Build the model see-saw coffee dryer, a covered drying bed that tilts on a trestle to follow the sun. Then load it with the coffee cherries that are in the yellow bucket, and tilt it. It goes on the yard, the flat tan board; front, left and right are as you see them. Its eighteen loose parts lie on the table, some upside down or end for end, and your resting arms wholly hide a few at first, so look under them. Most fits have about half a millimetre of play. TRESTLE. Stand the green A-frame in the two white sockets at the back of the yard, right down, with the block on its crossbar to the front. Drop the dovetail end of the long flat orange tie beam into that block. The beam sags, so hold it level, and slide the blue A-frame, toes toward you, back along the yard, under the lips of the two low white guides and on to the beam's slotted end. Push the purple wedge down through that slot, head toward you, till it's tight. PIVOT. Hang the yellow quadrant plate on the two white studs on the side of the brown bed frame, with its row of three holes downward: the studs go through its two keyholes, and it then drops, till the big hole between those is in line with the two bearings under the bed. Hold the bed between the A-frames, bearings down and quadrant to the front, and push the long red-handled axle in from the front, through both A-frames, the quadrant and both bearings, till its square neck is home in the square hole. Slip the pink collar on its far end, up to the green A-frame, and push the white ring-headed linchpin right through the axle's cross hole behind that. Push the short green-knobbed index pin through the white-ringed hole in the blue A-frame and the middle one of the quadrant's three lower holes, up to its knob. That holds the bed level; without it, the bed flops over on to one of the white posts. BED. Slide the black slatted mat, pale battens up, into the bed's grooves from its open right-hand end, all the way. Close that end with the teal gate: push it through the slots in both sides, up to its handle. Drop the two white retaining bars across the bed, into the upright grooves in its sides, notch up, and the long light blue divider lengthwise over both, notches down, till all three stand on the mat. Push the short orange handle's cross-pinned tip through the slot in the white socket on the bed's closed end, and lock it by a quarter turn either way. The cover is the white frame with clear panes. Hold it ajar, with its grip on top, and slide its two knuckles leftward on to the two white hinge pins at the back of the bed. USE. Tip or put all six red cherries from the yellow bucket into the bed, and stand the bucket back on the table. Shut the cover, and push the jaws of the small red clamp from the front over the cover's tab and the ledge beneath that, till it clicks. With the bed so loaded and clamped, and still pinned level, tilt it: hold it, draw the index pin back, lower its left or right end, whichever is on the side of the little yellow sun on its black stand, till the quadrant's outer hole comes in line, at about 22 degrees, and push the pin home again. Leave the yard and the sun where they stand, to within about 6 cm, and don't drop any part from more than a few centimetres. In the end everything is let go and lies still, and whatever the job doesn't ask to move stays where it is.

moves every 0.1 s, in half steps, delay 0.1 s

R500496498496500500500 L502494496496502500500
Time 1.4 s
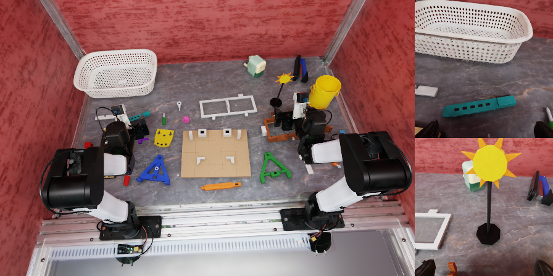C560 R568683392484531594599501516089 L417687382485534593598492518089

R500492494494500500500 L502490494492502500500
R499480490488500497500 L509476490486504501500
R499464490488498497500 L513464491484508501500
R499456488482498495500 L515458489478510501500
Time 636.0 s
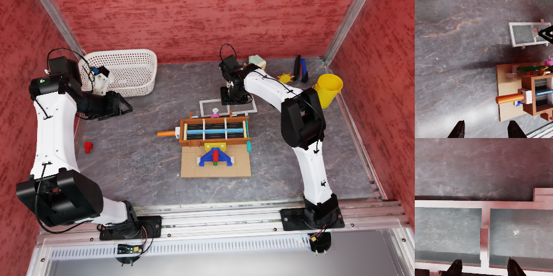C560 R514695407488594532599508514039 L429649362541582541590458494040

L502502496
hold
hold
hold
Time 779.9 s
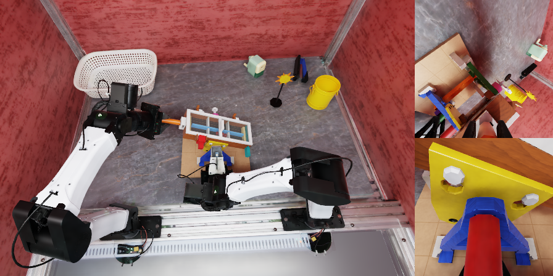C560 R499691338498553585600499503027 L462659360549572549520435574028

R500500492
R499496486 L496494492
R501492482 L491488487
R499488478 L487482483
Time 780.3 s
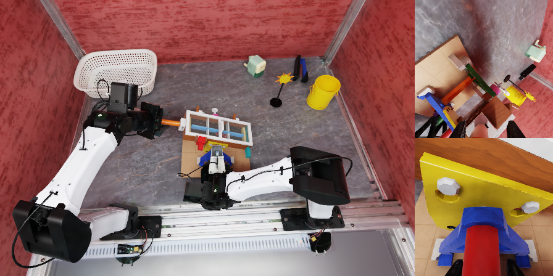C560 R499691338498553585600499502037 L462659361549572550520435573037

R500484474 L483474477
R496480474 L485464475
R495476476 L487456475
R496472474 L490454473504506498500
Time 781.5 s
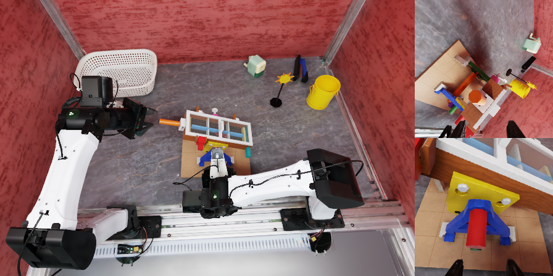C560 R502680330501558581599491506037 L452647354548571551535431564037

R546474507472490466500 L478468463522560531500
R542476504470488470500 L474482472520564535500
R542476504468488472500 L473492478518564535500
R548472509463486474500 L467498490518566535500
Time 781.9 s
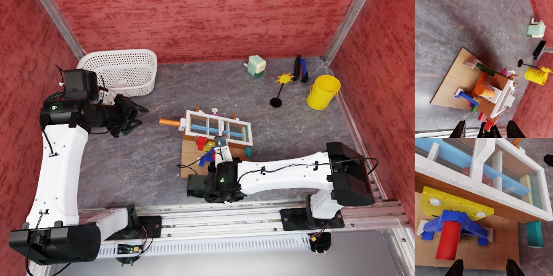C560 R509676333508567574597478510037 L446642352547574548560433544037

R553468511457486473500 L462500500518566537500
R560470510455484475500 L457504513520562535500
R558470505453482479500 L457508521520560533500
R556474499453480483500 L456514525520552531500
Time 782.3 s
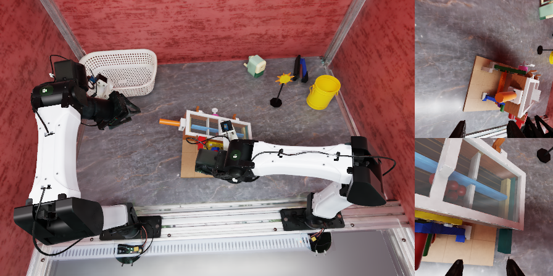C560 R517671338513577562594471516037 L438644355545579542580444521037

R552476497453480487500 L458518532520546529500
R546476497454480493500 L469520524517536523500
R542476494454480499500 L477520521515526517500
R540474494456482505500 L489510513511518511500
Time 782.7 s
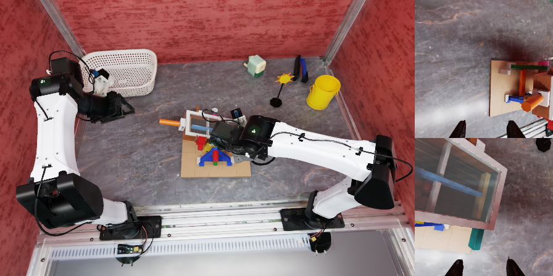C560 R527667342515587547592470526037 L431649360542582539589454501037

R536472494457482509500 L496504506508510506500
R536468496459482518500 L498502502502506502500
R536464498459482524500
R536458502462484532500
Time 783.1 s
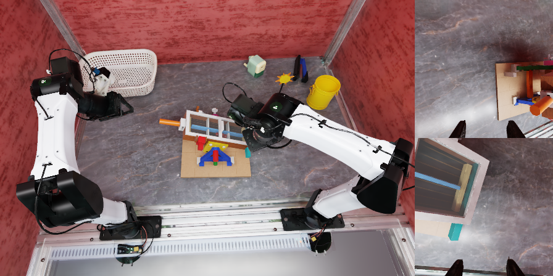C560 R536663345511595530592479532037 L430650362541582540590457496037

R532454504468484538500
R526452508473486543500
R521450511479488547500
R519448521487490549500 L502498496
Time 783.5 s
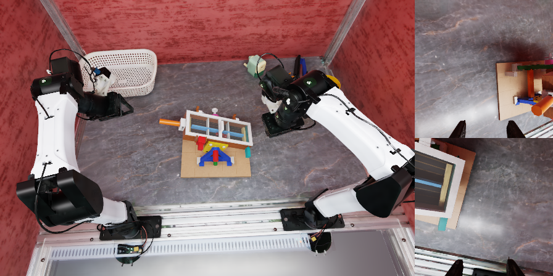C560 R546657350497598517595498531037 L430650362541582540590458495037

R520448527493494550500 L504498496
R522446533501496550500 L504496498
R524446541507500551500 L504496498
R533452550511502549500 L502496500
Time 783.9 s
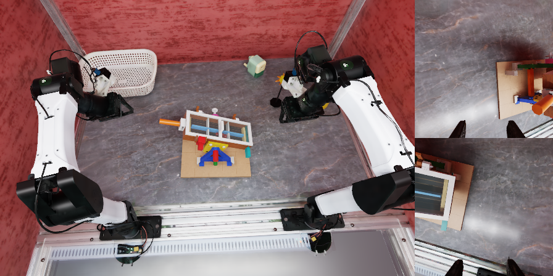C560 R555650356478596518595517525037 L430650361541582539590458495037

R539456558515506549500 L502496500
R542474563519508545500 L502496502
R544488567524508541500 L502496502
R523506555520500533500 L502496502
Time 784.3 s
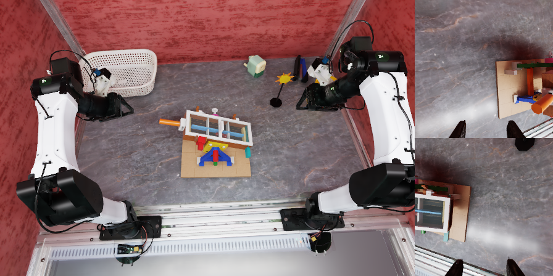C560 R567645364465589527593532515037 L430650361541582539590457495037

R504526540515496525500
R484522527511490519500
R479508521509490515500
R479490519511490513500
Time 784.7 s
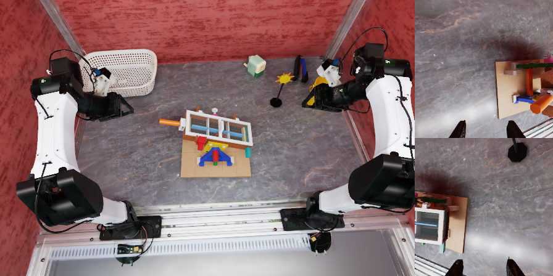C560 R572650368459586532591539512037 L430650361542582539590457495037

R479488515509492513500
R479490511507492510500
R481492509505494510500
R484494507503494510500
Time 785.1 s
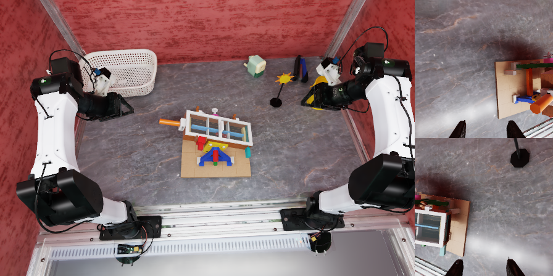C560 R571649370457584534590540515037 L430650361542582539590457495037

R490496505502496508500
R492500502
R496502502
hold
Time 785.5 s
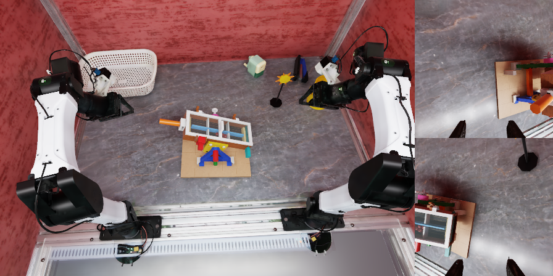C560 R570648370453581535588543518037 L430650361542582539590457495037

hold
hold
hold
hold
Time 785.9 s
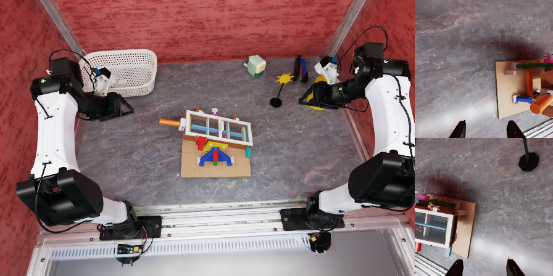C560 R569648370453581534588544518037 L430650361542582539590457495037

hold
hold
hold
hold
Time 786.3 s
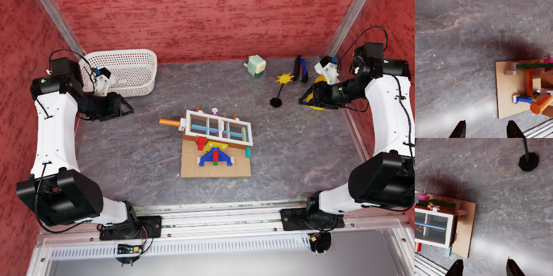C560 R569648370453581534588544518037 L430650361542582539590457495037

hold
hold
hold
hold
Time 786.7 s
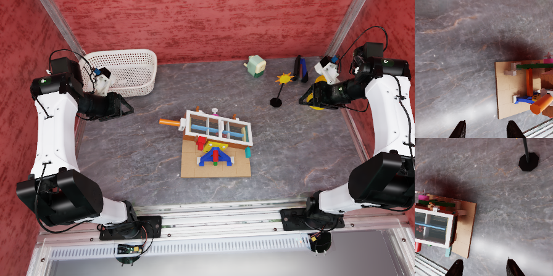C560 R569648370453581534588544518037 L430650361542582539590457494037

hold
hold
hold
hold
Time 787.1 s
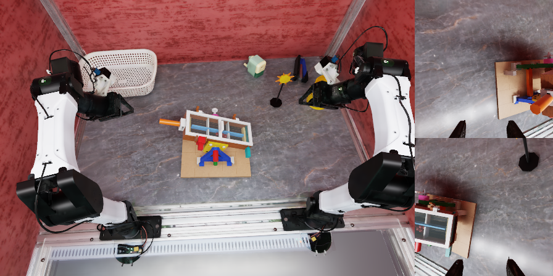C560 R569648370453581534588544518037 L430650361542582539590457494037

done
